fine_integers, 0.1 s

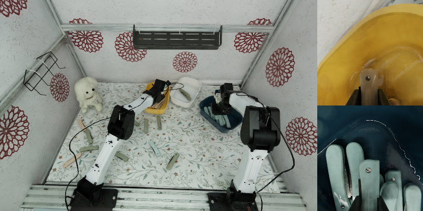R 463 -321 43, 32 0 -95, 2 -100 0, 21. L 632 50 36, 78 3 -62, -43 -69 -58, 22. Camera -102 6 792, 63 3 -77, 3 -100 -1
46256,-32055,4327,31004,341,5056,2149,63174,4959,3616,-23448,9833,-11173,2214

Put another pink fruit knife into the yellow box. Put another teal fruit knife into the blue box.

46214,-32053,4313,31010,341,5028,0,63111,5115,3771,-23434,9708,-11118,1189
